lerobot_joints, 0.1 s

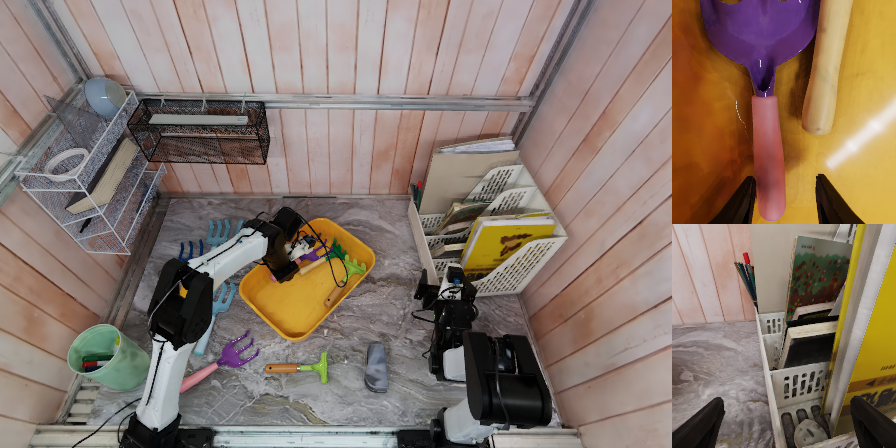R joints -4 91 12 71 4 0, 368 -344 126, 98 -14 -15, -15 -99 1, 89. L joints -28 131 106 -55 -2 24, 430 83 36, 17 -4 -98, -78 -62 -11, 43. Camera -82 -72 933, 61 1 -79, 1 -100 0
{"right_j1.pos": -4.5, "right_j2.pos": 90.9, "right_j3.pos": 12.1, "right_j4.pos": 71.3, "right_j5.pos": 4.2, "right_j6.pos": -0.3, "right_grip.pos": 100, "left_j1.pos": -27.7, "left_j2.pos": 131.3, "left_j3.pos": 106.3, "left_j4.pos": -55.2, "left_j5.pos": -2.2, "left_j6.pos": 23.9, "left_grip.pos": 48}

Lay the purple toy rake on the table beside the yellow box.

{"right_j1.pos": -4.5, "right_j2.pos": 90.9, "right_j3.pos": 12.1, "right_j4.pos": 71.3, "right_j5.pos": 4.2, "right_j6.pos": -0.3, "right_grip.pos": 100, "left_j1.pos": -27.9, "left_j2.pos": 130.6, "left_j3.pos": 101.6, "left_j4.pos": -45.5, "left_j5.pos": -3.6, "left_j6.pos": 22.4, "left_grip.pos": 48}
